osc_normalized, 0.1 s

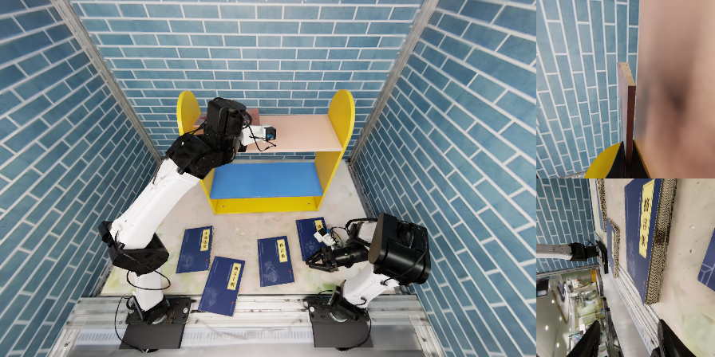R 132 -223 84, -9 92 -38, 3 -38 -93, 51. L 431 27 472, 96 -5 -28, -28 -1 -96, 3. Camera -57 -58 801, 64 -1 -77, -1 -100 1

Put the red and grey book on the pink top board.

[0.000, 0.000, 0.000, 0.000, 0.000, 0.000, -0.12, -0.002, -0.002, -0.002, 0.000, 0.000, 0.000, 1.00]
